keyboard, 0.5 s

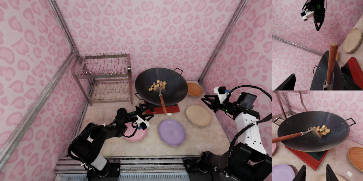R 413 580 430, -62 28 73, 77 2 64, 30. L 75 626 371, 97 -12 22, 19 93 -30, 75. Camera 871, -2 75 66, 100 3 0

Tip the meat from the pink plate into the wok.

L> d1 f1
